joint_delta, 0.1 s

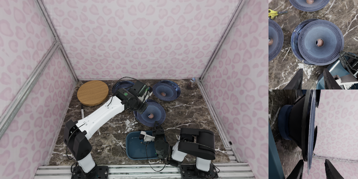R joints 69 108 16 78 67 -82, 250 -86 103, 99 4 -10, 10 9 99, 36. L joints -45 97 95 -57 -1 0, 307 8 234, 36 -36 -86, -70 -72 0, 38. Camera -118 65 906, 64 -1 -77, -2 -100 0

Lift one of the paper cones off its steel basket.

R499490500490478503501 L500500500500500500499
